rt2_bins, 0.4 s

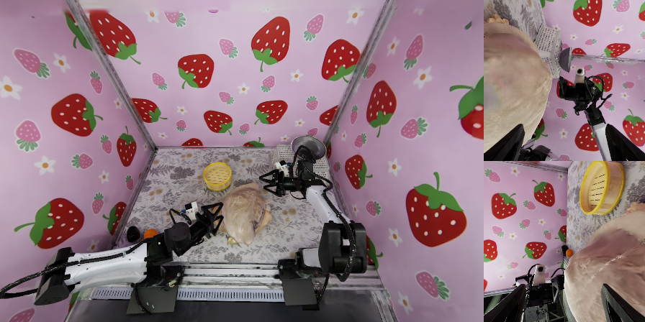R 298 -164 229, 27 92 -28, 0 -29 -96, 79. L 170 25 237, 70 -70 -16, 15 -8 99, 85. Camera -133 -60 899, 64 -1 -77, -4 -100 -2

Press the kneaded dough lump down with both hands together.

0 101 154 146 110 138 138 63 155 116 141 148 139 70 47
